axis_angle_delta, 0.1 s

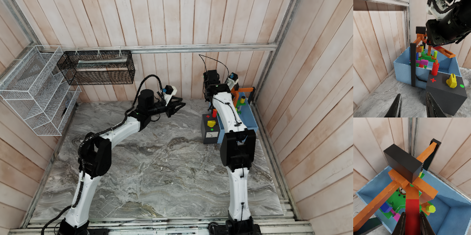R 554 -348 221, 50 -60 -63, -75 -66 4, 20. L 536 -114 221, 37 -92 -12, -93 -38 -1, 32. Camera -115 -96 903, 63 1 -78, -2 -100 -3

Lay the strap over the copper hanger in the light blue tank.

right position: 1.8 0.2 -1.7; rotation: 0.03 -1.00 0.03 2.4; gripper: 0.0
left gripper: 3.2
